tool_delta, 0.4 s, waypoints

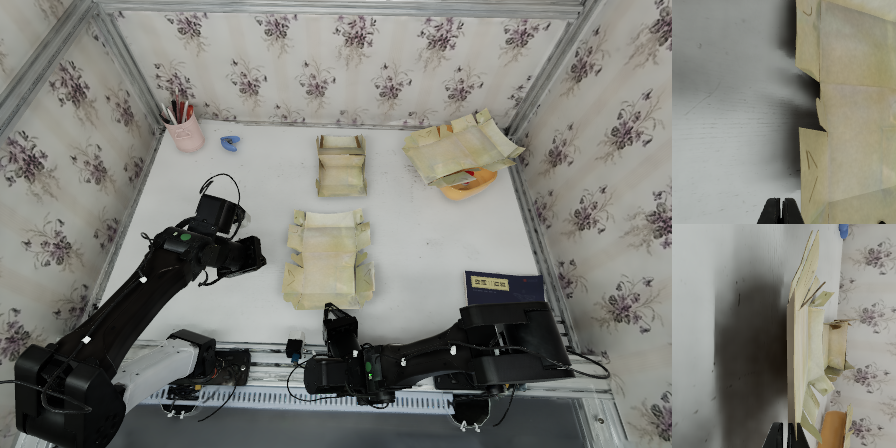R -8 766 238, -31 38 87, -2 -92 39, 2. L -163 722 332, 41 87 27, 89 -44 7, 0. Camera 832, 1 86 51, 100 -1 0

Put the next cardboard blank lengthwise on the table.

R488473509535498513499 L500500500500500500500
